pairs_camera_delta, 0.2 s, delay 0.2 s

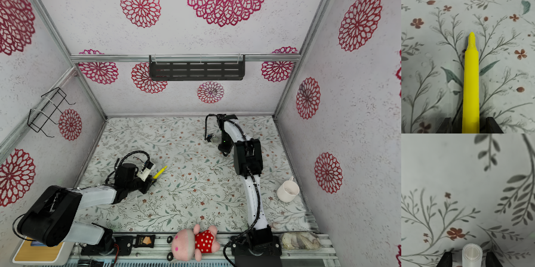R 147 107 1032, 8 68 73, 45 -68 58, 32. L -249 234 927, 44 2 90, 80 45 -40, 31. Camera 875, -1 -64 -77

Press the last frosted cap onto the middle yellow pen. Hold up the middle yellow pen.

R: position x=-2 y=-3 z=-1 rotation rx=+1.2 ry=+0.0 rz=+0.7 grip=+1 | L: position x=+3 y=+0 z=+2 rotation rx=+0.5 ry=+0.8 rz=+0.5 grip=+1
